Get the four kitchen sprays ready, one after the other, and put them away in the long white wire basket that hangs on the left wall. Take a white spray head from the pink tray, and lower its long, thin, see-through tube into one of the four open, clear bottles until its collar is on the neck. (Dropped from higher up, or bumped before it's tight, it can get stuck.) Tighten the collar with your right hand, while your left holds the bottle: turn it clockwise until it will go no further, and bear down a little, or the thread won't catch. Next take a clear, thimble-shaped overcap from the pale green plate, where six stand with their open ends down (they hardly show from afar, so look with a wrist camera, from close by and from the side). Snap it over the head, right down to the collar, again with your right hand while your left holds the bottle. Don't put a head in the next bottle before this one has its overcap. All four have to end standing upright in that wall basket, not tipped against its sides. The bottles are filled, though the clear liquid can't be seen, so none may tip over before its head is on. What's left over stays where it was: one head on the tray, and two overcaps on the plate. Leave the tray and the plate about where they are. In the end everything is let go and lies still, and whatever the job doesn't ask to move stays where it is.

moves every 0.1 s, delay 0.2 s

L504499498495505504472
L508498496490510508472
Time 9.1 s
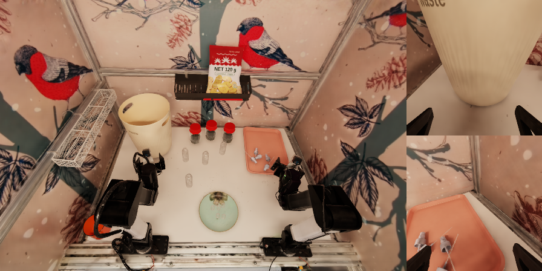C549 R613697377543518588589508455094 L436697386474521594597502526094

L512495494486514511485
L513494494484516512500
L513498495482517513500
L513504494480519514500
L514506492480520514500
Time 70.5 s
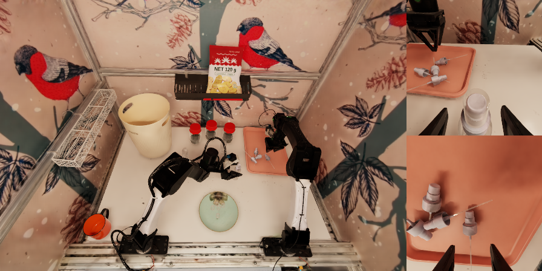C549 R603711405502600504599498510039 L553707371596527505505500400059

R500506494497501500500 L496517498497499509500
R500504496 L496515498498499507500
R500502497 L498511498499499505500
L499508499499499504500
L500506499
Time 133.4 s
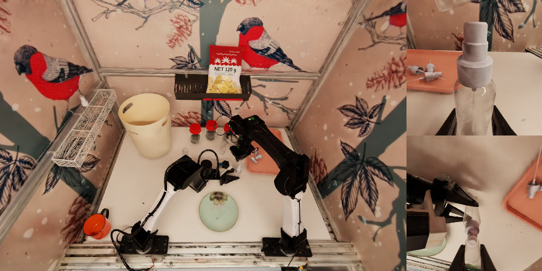C549 R548688375501600500589499546016 L552719370600505503503499400036

L499502500
R502501499 L499502499
R503502497 L499502500
R503502497 L499502500
R502501497 L499502500
R501497500 L499502500
R501496500 L499502500
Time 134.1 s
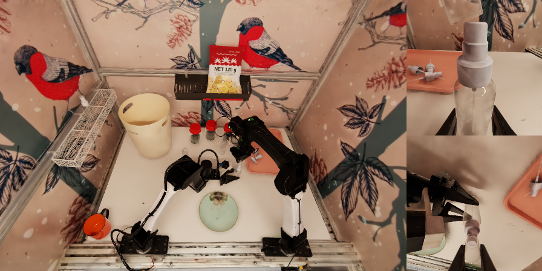C549 R549689374502600498589499546016 L552719370600505503503499400036

R501495500 L499502500
R501495500 L499502500
R500495500 L499502500
R500495500 L499502500
R500495501 L499502499
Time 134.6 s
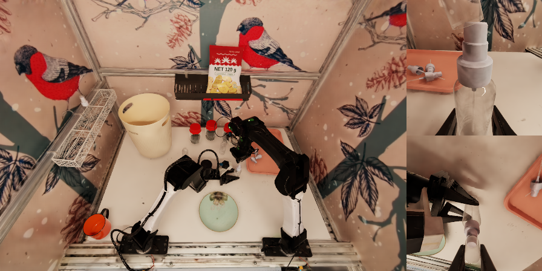C549 R549689374502600498589499546016 L552719370600505503503499400036

R500497501 L499502500
L499502500
L499502500
L499502500
R501501500 L499502500
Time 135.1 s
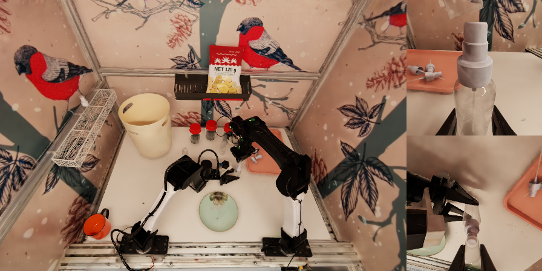C549 R549688374501600500589499546016 L552719370600505503503499400036

R501503499 L499502500
R501504499 L499502500
R501504498 L499502500
R502502497 L499502500
R503500495 L499502500
R504500492 L499502500
R505500492 L499502500
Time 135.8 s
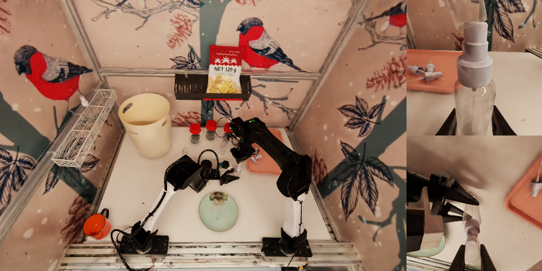C549 R549689373501600500589499546016 L552719370600505503503499400036

R505501492 L499502500
R505501492 L499502500
R505502491497500498490 L499502500
R504505493496500498490 L499502499
R504507494496500498490 L499502500
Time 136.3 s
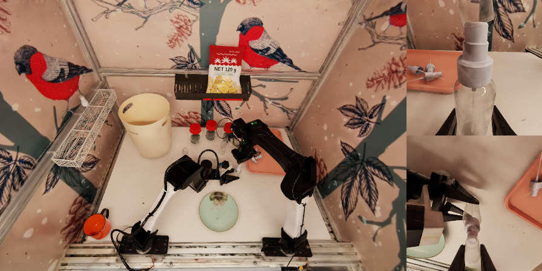C549 R550689372499600503589499546016 L552719370600505503503499400036

R503509495496500498490 L499502500
R503509495496500498490 L499502500
R503508495496500498490 L499502500
R504507495496500498490 L499502500
R504507495496500498490 L499502500
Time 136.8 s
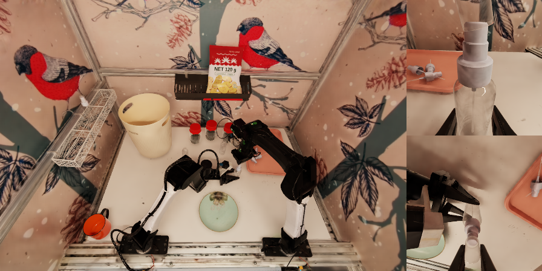C549 R550690372499600503589499546016 L552719370600505503503499400036

R504507495496500498490 L499502500
R503506495496500498490 L499502500
R503506495497500498490 L499502500
R503505495497500498490 L499502500
R503505495497500498490 L499502500
R503504495497500498490 L499502500
R503504496497500498490 L499502500
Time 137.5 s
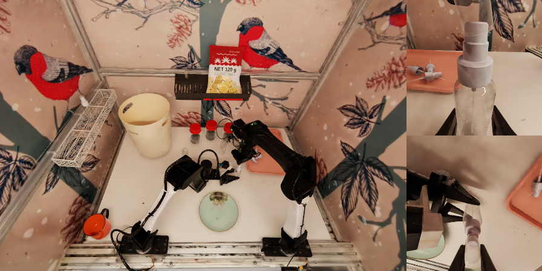C549 R550690372499600503589500546016 L552719370600505503503499400036

R502503497501500500490 L499502500
R501503499506500502490 L499502500
R500503501510500504490 L499502500
R499502504512500505490 L499502500
R499503504513500506490 L499502500
R499503504514500506490 L499502500
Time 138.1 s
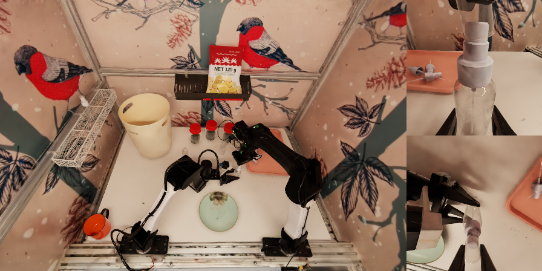C549 R550691371496600509589500546016 L552719370600505503503500400036

R499503504515500507490 L499502500
R499503503515500507490 L499502500
R499504504510500505490 L499502500
R499506504506500502490 L499502500
R499505504 L499502500
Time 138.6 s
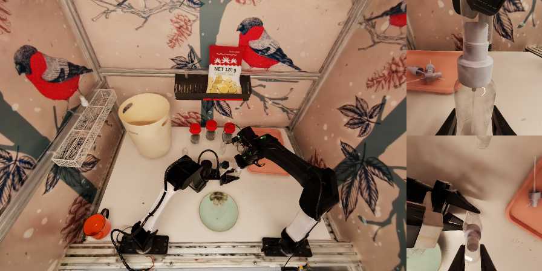C549 R550692370487596525589500546016 L552719370600505503503500400036

R499503503 L499502500
R503516495497501498490 L499502500
R507528488492501496490 L499502500
R508532486490501495490 L499502500
R512543478485500492490 L499502500
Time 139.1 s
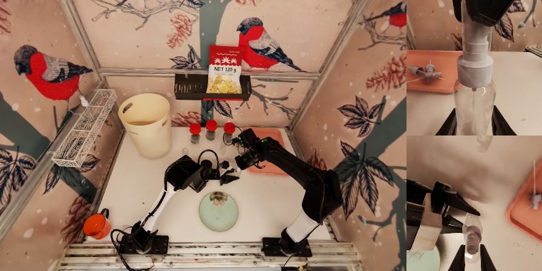C549 R550693370486595528589500546016 L552719370600505503503500400036

R515556470479500489490 L499502500
R516558468478501489490 L499502500
R516553469479501489490 L499502500
R516549469480501490490 L499502500
R516548469480501490490 L499502500
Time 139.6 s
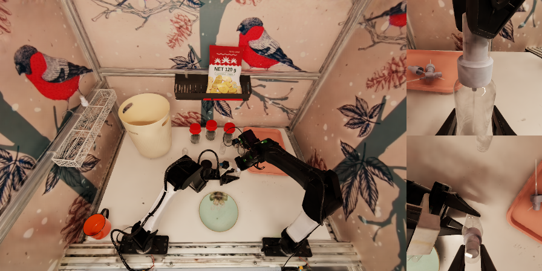C549 R550695370485595528589500546016 L552719370600505503503499400036

R516549469480500490490 L499502500
R511534478485500492490 L499502500
R507518487491501495490 L499502500
R503505496496501498490 L499502500
R499493503501501500490
R499494503 L499502500
R499495503 L499502500
R499495503 L499502500
R499495503 L500502500
R499495503 L499502500
R499496503 L499502500
R499496503 L499502500
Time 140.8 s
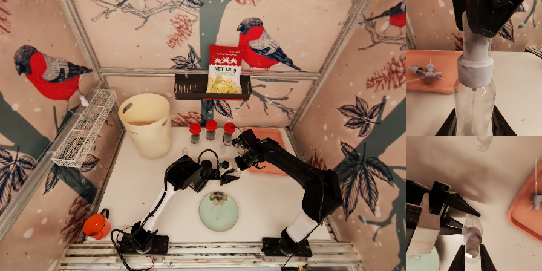C549 R550695370486595528589500546016 L552719370600505503503499400036

R499496503 L499502500
R499496503 L499502500
R499496503502500500525 L499497500
R499496503502500500525 L499492500
R499496503502500501518 L499492500
R494495507504499503500 L499493500
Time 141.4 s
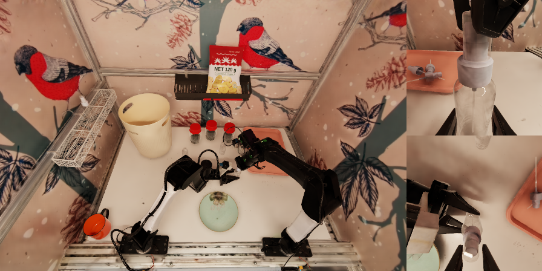C549 R551695369488596526589499546030 L552719370600505503503500400036

R493495508504499504500 L499493501
R493495508504499504500 L499493500
R497482507504499503500 L499493500
R501470504503499503500 L499493501
R517473500 L499493500
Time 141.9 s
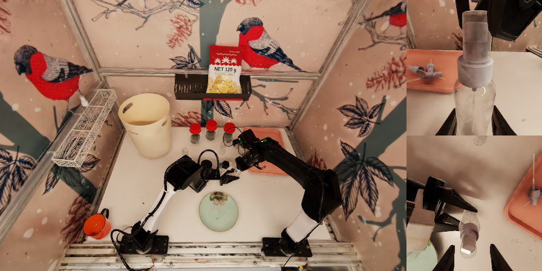C549 R552694370489596527589498545039 L552719370600505504504499400036

R534484492499500501500 L499493500
R541495487497500499500 L499493501
R539506495494504499500 L499493501
R532516505492507499500 L499493500
R523518507492507500500 L499493500
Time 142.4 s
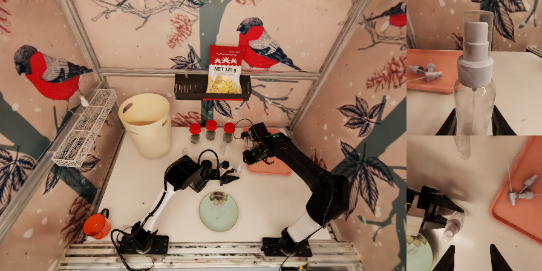C549 R560685373488594532591498541039 L552719370600505504504499400036

R519521516491510500500 L499493500499500500525
R516521523491513501500 L499493501499499500525
R514518525492513501500 L500491501500500500520
R517522525491516501500 L503478505504500495500
R518523524490517501500 L503478505504499495500
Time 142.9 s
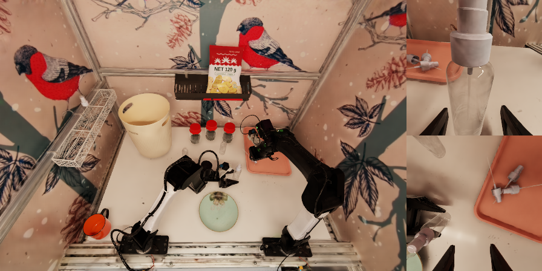C549 R569690381492596528596499529039 L551723368599510503504495400059

R517522523491517501500 L503479505504499495500
R519525523491518500500 L503479505505499495500
R520527522490519500500 L503480504505500495500
R519526521490518500500 L503481504506500496500
R521528522490518499500 L502484503505500496500
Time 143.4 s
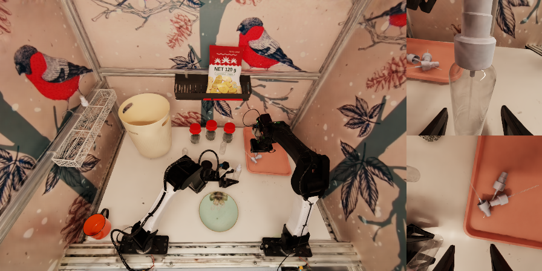C549 R574695393495597524599502511039 L551722369599510504504493400059

R521530520489519499500 L502488502505500497500
R520530519490518499500 L501493501503500498500
R520531516489518499500 L501495501502500502500
R519529511489516499500 L501495500501500506500
R516527508490514499500 L501495500501500508500
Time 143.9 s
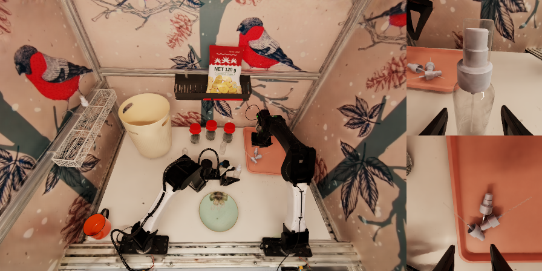C549 R580703408499598519599503489039 L552718369600507504504496400059

R514524503490512499500 L500499499500500510500
R512522499490510499500 L499509498498500511500
R510519495490508499500 L499516496496500510500
R508517489490505499500 L499515495496500513500
R506515486491503499500 L500511495496501515500
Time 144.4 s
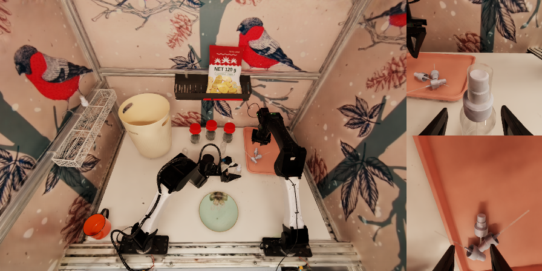C549 R584709418502599516596503472039 L552711371599511505505501400059

R505514486492502499500 L500505496497501516500
R505513488493501499500 L500503497498501516500
R505513489493501499500 L500506496497501518500
R504513490494501499500 L500511493496501519500
R503512492495501499500 L500514491496501516500
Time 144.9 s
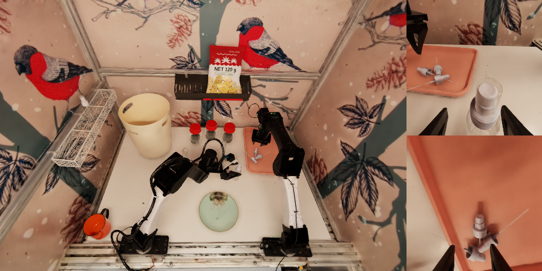C549 R585710417502599514595502470039 L552709372597522506506500400059

R502510495496500499500 L499516491496501512500
R501504499 L498517491496501508500
L499516492497501506500
R500496503 L500511493498502504500
R500493504 L500510493498502504500
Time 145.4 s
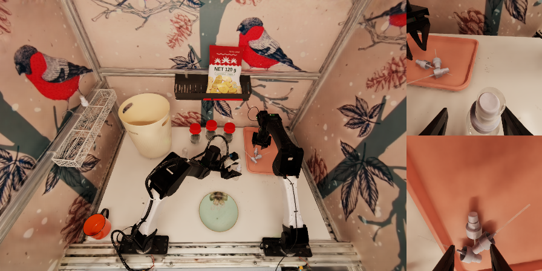C549 R586714414504600506595498469039 L552709372593535507507499400059

R500494503 L501508494498502503500
R499496502 L501505496
R500498501 L501502498
R500498501
hold
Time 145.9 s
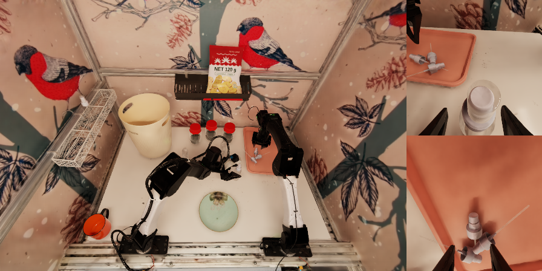C549 R586713415504600507595499469039 L552711371592539505506498400059

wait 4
L502500498
L503498497
L503498497500500500460
L502498498500500500460
L501498500500500500473
L500499501500499500480
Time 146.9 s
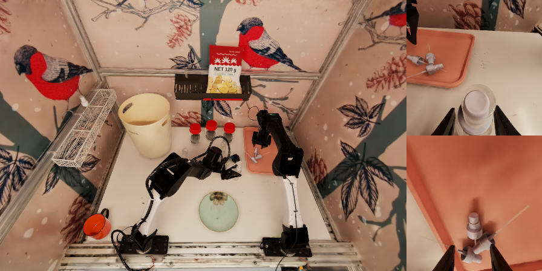C549 R586713415504600508595499469039 L552711370592539504505498400039

L500499501500499500479
L500499500500499499479
L500486500
L499473500
L495459500
L493446501
L491441502
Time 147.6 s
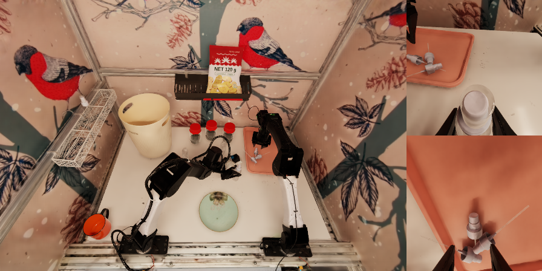C549 R586713415504600508595499469039 L552711370592540504505497400036

L489443502
L485450501
L482454501498499501490
L484467501
L481467500499497501490
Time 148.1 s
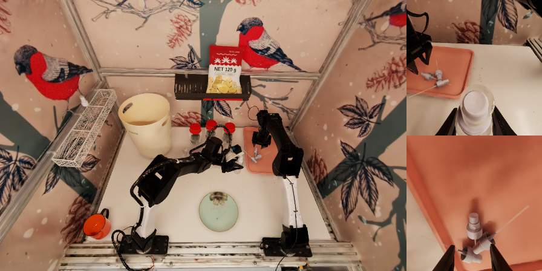C549 R586713415504600508595499469039 L550689369592538505506499400036

L476466499499495501490
L472463501499493501490
L466462504499488502490
L461467505498484503490
L460475505497482504490
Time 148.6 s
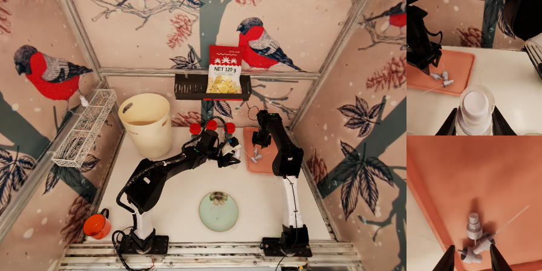C549 R586713415504600508595499469039 L543676369592539509510498401036

L457481505496480504490
L456485506495479505490
L457488506494479505490
L456486507495479504490
L455486506495478504490
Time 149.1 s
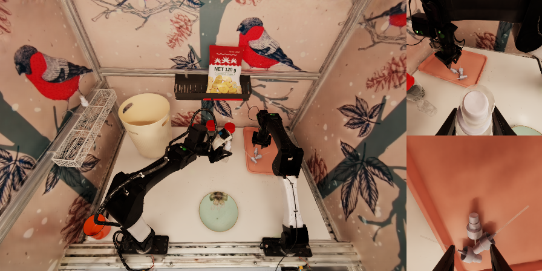C549 R586713415504600508595499469039 L530662369587541527530500404036

L456488506495479504490
L455487506495478503490
L455486506495478503490
L457485507496478503490
L456480507497478502490
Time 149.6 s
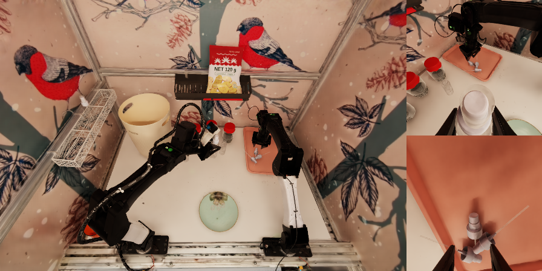C549 R586713415504600508595499469039 L516654370577545545551499414036

L455475507498477501490
L456476507499478501490
L455475506499478501490
L454477506499477501490
L456480505498479501490
